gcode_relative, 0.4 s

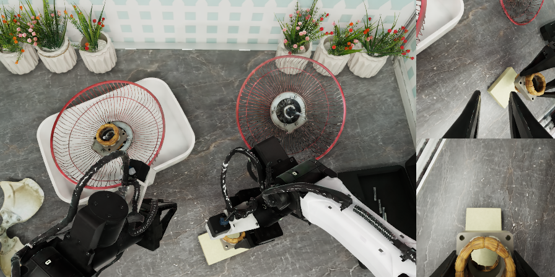R 233 -71 95, -19 52 -83, 93 35 1, 58. L 266 64 161, 54 -58 -61, -40 -81 43, 28. Camera 72 1 867, 43 -3 -90, -2 -100 2

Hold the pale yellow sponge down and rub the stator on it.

T1 G91 G1 X-11.4 Y50.6 Z-2.8 A0.1 B0.3 C-3.0 S44.8
T2 G91 G1 X37.4 Y36.9 Z10.9 A5.7 B-1.9 C-3.2 S44.7
